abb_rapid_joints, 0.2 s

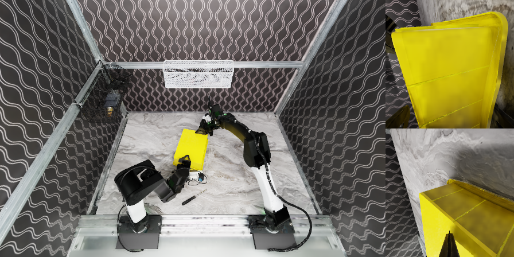R joints 25 144 125 -40 -38 44, 495 34 91, 12 74 -67, -10 -66 -75, 0. L joints -50 101 18 56 -31 76, 296 97 52, 88 -22 -41, -39 12 -91, 92. Camera -122 57 889, 63 0 -78, 0 -100 0
T_ROB_R: MoveAbsJ [24.7,143.6,124.8,-40.0,-38.2,44.1], vmax, fine, tool0;
T_ROB_R: g_MoveTo 0.0;
T_ROB_L: MoveAbsJ [-49.5,101.4,17.7,55.6,-31.3,76.0], vmax, fine, tool0;
T_ROB_L: g_MoveTo 92.0;

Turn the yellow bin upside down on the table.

T_ROB_R: MoveAbsJ [24.9,144.4,124.2,-39.8,-37.6,44.6], vmax, fine, tool0;
T_ROB_R: g_MoveTo 0.2;
T_ROB_L: MoveAbsJ [-54.0,86.2,14.8,42.3,-36.4,72.5], vmax, fine, tool0;
T_ROB_L: g_MoveTo 93.2;
